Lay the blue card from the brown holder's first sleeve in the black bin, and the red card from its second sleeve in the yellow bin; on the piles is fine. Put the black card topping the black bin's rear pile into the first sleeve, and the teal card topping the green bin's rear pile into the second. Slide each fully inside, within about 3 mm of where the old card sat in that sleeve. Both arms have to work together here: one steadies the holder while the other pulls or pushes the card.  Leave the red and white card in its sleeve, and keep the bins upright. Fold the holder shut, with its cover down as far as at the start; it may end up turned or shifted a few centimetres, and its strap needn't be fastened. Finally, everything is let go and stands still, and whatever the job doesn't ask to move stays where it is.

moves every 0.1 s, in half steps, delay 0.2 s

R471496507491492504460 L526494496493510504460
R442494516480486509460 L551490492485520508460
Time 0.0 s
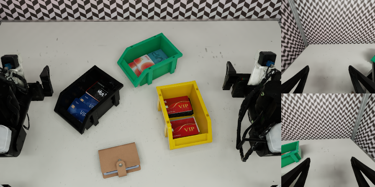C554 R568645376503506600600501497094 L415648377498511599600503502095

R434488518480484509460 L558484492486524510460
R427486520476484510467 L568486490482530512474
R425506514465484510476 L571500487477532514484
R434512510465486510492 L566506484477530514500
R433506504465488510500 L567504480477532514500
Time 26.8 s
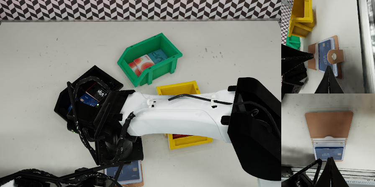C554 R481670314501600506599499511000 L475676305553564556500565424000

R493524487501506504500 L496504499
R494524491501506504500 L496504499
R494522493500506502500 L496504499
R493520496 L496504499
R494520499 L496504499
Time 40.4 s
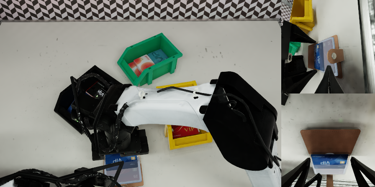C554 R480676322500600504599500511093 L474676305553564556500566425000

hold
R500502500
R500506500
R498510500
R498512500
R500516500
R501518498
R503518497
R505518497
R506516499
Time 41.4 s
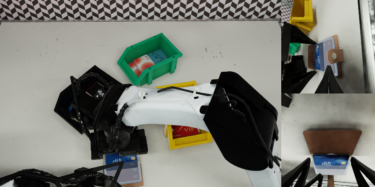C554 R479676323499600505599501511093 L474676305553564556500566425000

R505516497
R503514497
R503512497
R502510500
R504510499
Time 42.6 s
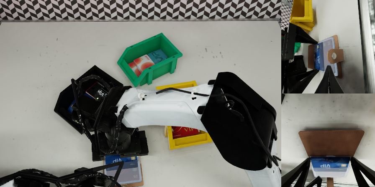C554 R479678322499600504599500511093 L474676305553564556500566425000

hold
R500500500500500498486
R500500500500500498486
R500500500500500498491
R500500500500500498495
R500500500500500498495
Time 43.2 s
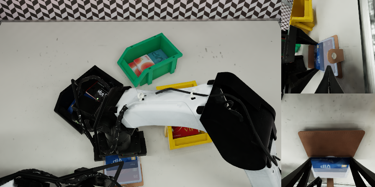C554 R479679322500600504599500511085 L474676305553564556500566425000

R500498500500500500495
R500498500500500500505
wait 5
R500496502
R501494504
R498492509
R497490515
R497490521
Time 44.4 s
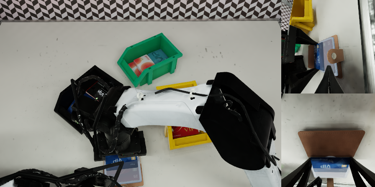C554 R479678322500600504599499511085 L474676305553564556500566425000

R498488525
R497488530505500503500
R495486532507498504500
R493486532509498504500 L501502496
R491484531511496503500 L501502496
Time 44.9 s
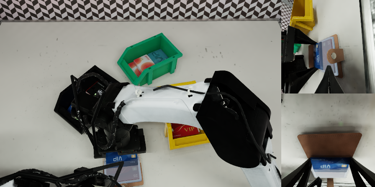C554 R480678324502600503600498510085 L474676306552564557501566425000

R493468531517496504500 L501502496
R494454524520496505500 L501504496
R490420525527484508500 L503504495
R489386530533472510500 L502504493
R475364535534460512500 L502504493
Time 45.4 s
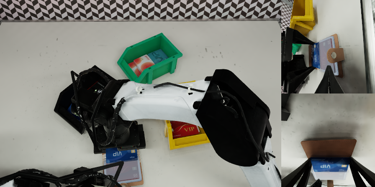C554 R479677328502600507600497510085 L474676306552563557501567426000

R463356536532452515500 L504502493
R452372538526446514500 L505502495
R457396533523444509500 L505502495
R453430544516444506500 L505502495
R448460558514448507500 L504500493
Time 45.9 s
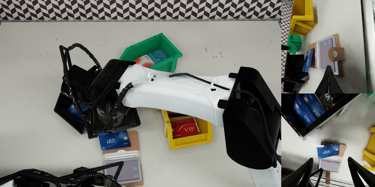C554 R474658335493597523595500531080 L474676306552563558501567426000

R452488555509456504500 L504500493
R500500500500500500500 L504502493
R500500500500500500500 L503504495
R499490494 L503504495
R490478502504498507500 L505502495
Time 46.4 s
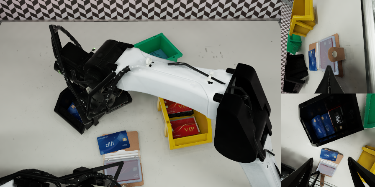C554 R469653343488596526588498548080 L474676306552563558501567426000

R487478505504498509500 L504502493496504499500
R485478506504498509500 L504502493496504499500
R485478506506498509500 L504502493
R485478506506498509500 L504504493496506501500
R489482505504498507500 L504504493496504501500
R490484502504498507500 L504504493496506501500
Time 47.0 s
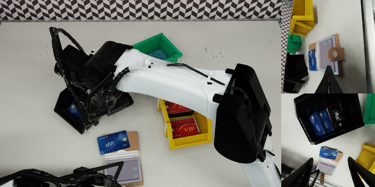C554 R469653342489596525588497547080 L474676306552563558501567426000

R490484502504498507500 L504504493496506501500
R494486501503498505500 L504502493496506499500
R496488499 L504504491496506501500
R500488498 L504506493496506501500
R500490498 L504504493
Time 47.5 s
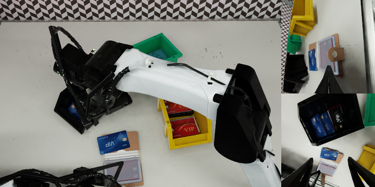C554 R468653343488596527588498548080 L474676306552563557501567426000

R501494498 L504504493
L504502493
R501504498 L504504493
R501506498 L504504493
R501506498 L504504493
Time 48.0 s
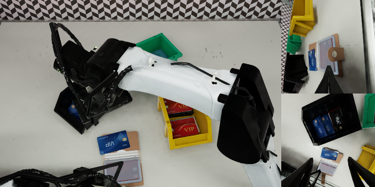C554 R468650343486595528588499548080 L474676306552563557501567425000

R500512490501484496490 L504504493
R496516483503468495490 L504504493
R494518477505454495491 L504504493
R488512476505448497500 L504504493
R482506476506444499500 L504504493
R480506476506442501500 L504504493
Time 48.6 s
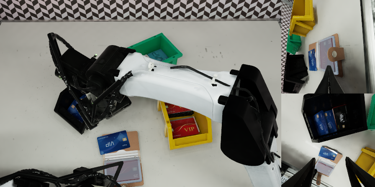C554 R469653340486595527580495560068 L474676306552563557501567425000

R481510474504440499500 L504502493
R481512474504440499500 L504504493
R481512474504440499500 L504504493
R481514472504440499500 L504504493
R480512470504440499500 L504504493
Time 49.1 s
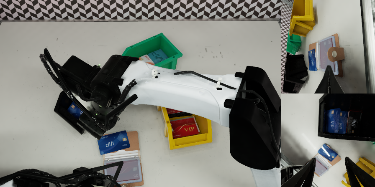C554 R467656336480595524555490583067 L474676306552563557501567425000

R480510470504440499500 L504504493
R482510469504440499500 L504504493
R482512469504440499500 L504504493
R483518473503440497500 L504504493
R482524478503440497500 L504504493
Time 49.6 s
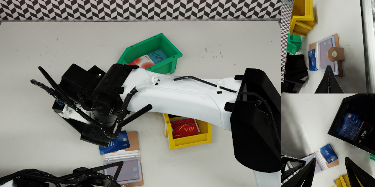C554 R465658332475595520522485596067 L474676306552563557501567425000

R482536486501440494500 L504504493
R484548492500444492500 L504502493
R486550495496456493500 L504502493
R487558499494468491500 L504504493
R490556500494476493500 L504504493
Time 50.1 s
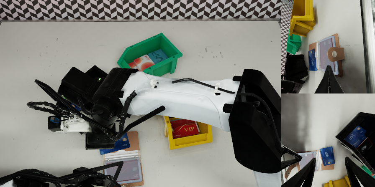C554 R463660329472595516488480597067 L474676306552563557501567425000

R490552502494482493500 L504504493
R490544502493486496500 L504504493
R492544502491492498500 L504504493
R493546504491496498500 L504504493
R495546503491498498500 L504504493
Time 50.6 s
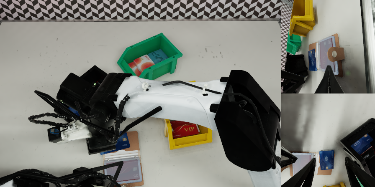C554 R462665329473595513473480594067 L474676306552563557501567425000

R499552502491500496500 L504504493
R502550500489500497500 L504504493
R504548499488500495500 L504504493
R505544497488500495500 L504502493
R503542497488500495500 L504502493
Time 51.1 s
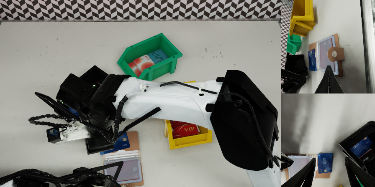C554 R460667330471595514472478594067 L474676306552563557501567425000

R503542497488500495500 L504504493
R505542497488500495500 L504504493
R505534497490500494500 L504504493
R503518497 L504504493
R499504496 L504504493
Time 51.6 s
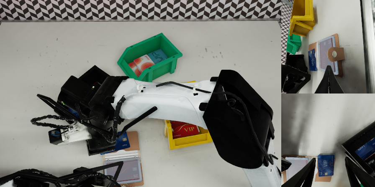C554 R461671330473596511472482594067 L474676306552563557501567425000

L504504493
L504504493
L504504493
L504504493
R506506499499502496500 L504504493
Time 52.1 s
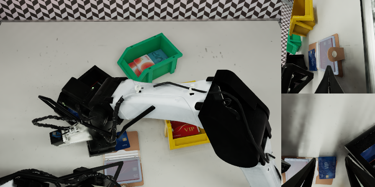C554 R461672330474596508472484595067 L474676306552563557501567425000

R512512497497504495500 L504504493
R516518496494506493500 L504502493
R517520496494508491500 L504502493
R517518496494508493500 L504504493
R514516497495508495500 L504504493
R510516500497506497500 L504504493
R510518500497506497500 L504504493
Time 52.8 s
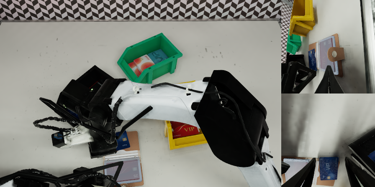C554 R462674329476597507472486595067 L474676306552563557501567425000

R510522500497504497500 L504504493
R510524498497504497500 L504504493
R508524500 L504504493
R506518501 L504504493
R504512501 L504504493
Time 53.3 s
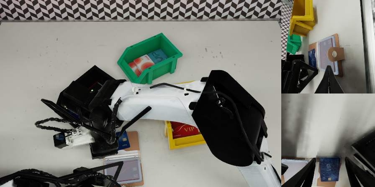C554 R463676329478597506473488595067 L474676306552563557501567425000

R504508501 L504502493
R504508499 L504502493
R504508499 L504504493
R504508499 L504504493
R504508499 L504504493
R504508499 L504504493
R504506499 L504504493
R504506499 L506502492
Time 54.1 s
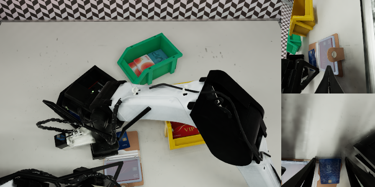C554 R463677329477597506473488596067 L474676306552563557501567425000

R504506499 L506502492
R501498498 L506502492
R499490496 L506502492
R498490499 L506502492
R494490501 L506502492
R495494503 L506502492
R493498504 L506502492
R495502503 L507500494
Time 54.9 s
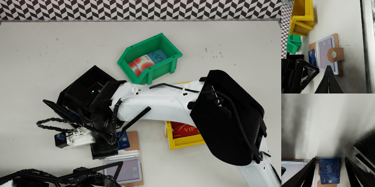C554 R463677329478597506474488596067 L474676306552563557501567425000

R495506505 L507500494
R497506503 L507500494
R497506503 L507502494
R497506503 L507502494
R497506503 L507502494
R497506503 L507500494
R497506503 L507500494
R497506503 L507500494
R497504503 L507500494
R497504503 L507500494
R497504503 L507500494
R498486500500500502500 L507502494
R501468498499500506500 L507502494
R497470497499500506500 L507502494
R493472496499500506500 L507500494
R493478496499500506500 L507500494
R493482498 L507500494
R493486498499500506500 L507502494
R494490499499500506500 L507502494
R494490499499500506500 L507500494
R493490498499500506500 L507500494
R493490498499498506500 L507500494
R494490499 L507502494
R494490499 L507502494
R493490498 L507500494
R493490498 L507500494
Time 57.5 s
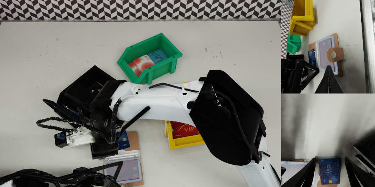C554 R463678329478597505475489596067 L473676306552564557501566425000

R494490499 L507500494
R494490499 L507502494
R495470497 L507502494
R499450494 L507500494
R496452493 L507500494
R494454493 L507500494
R490456494503498505500 L507502494
R490458494503498505500 L507500494
R490458494503498505500 L507500494
R490458494503498505500 L507500494
R490458494503498505500 L507500494
R490458494503498505500 L507500494
R491460496503500505500 L507500494
R496466499 L507500494
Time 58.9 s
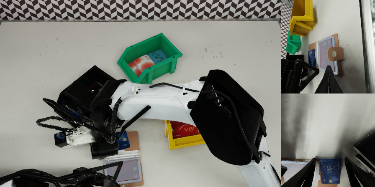C554 R463677329477597504475490596067 L474676306552564557501566425000

R499478502 L507500494
R502494501 L507500494
R502504501 L507500494
R502506501 L507500494
R502506501 L507500494
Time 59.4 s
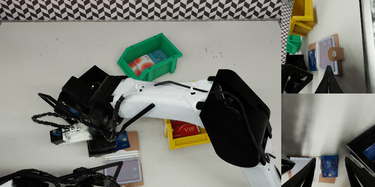C554 R461671328474596506475488596067 L474676306552564557501566425000

R502506501 L507500494
R500506502 L507500494
R502506501 L507500494
R502506501 L507500494
R502506500 L507500494
R502506500 L507500494
R502506500 L507500494
R502506500 L507500494
R502506500 L507500494
R502506500 L507500494
R502506500 L507500494
R502506500 L507500494
R502506500 L507500494
R502506500 L507500494
R502514500 L507500494
R502522501 L507500494
R502530501 L507500494
R501532504 L507500494
R499530504 L507500494
R499528506 L507500494
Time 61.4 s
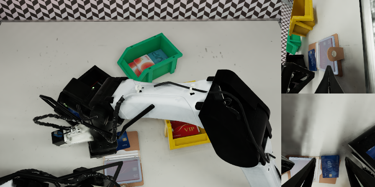C554 R462673328475597506475488596067 L474676306552564557501566425000

R498526507 L507500494
R498526507 L507500494
R498526507 L507500494
R499522506 L507500494
R499516504 L507500494
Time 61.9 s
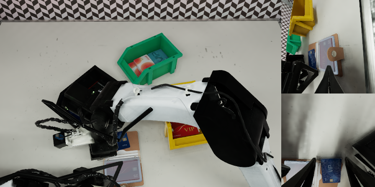C554 R462676328475597506475488596067 L474676306552564557501566425000

R499514504 L507500494
R499512504 L507500494
R499512504 L507500494
R500512502 L507500494
R500508502 L507500494
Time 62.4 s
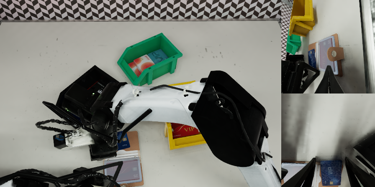C554 R462677328475597506475488596067 L474676306552564557501566425000

R502504500 L507500494
R502504500 L507500494
R502490501499500496500 L507500494
R502474501498502490500 L507500494
R502460501497504488500 L507500494
R502446501499506486500 L507500494
R513460503501508479495 L507500494
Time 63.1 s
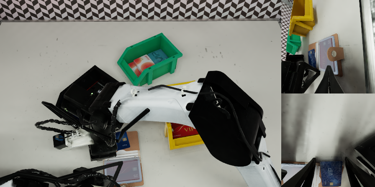C554 R462677329477597505475489596067 L474676306552564557501566425000

R524482505503508470495 L507500494
R527506500502506473500 L507500494
R525516494499504480500 L507500494
R518508491499502488500 L507500494
R507502494 L507500494
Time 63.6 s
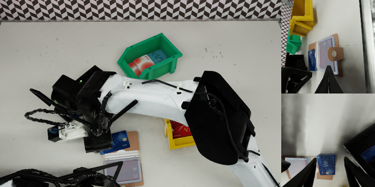C554 R462673331486599507477490597063 L474676306552564557501566425000

R503506495 L507500494
R502506493 L507500494
R502506493 L507500494
R502504493 L507500494
R502500493 L507500494
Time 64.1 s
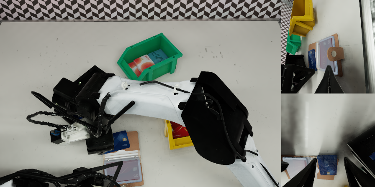C554 R463675331489599507477491597063 L474676306552564557501566425000

R501500494 L507500494
R501500494 L507500494
R501500496 L507500494
R503500497 L507500494
L507500494
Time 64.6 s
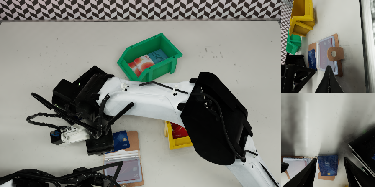C554 R463675331490599507478491597063 L474676306552564557501566425000

L507500494
L507500494
R504502499 L507500494
R506502499 L507500494
R506504499 L507500494
R504502499 L507500494
R500500502 L507500494
R495500503 L507500494
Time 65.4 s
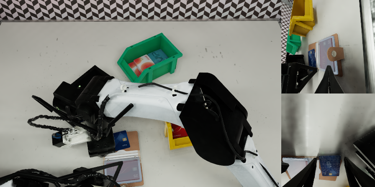C554 R465677330492599506477492597063 L474676306552564557501566425000

R493502506 L507500494
R489502507503500505500 L507500494
R489502507503500505500 L507500494
R489500507503500505500 L507500494
R491500506 L507500494
